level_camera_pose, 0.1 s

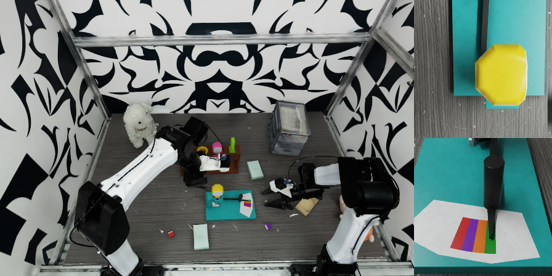R 226 849 385, -91 42 -3, -3 0 100, 45. L -11 702 390, 36 93 1, 2 0 -100, 55. Camera 889, 0 78 63, 100 0 0
R557712346409542497497500600045 L497675347536593501502500400055

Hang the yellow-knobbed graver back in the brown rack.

R557712346409542497497500600046 L498677346535594501503500400055
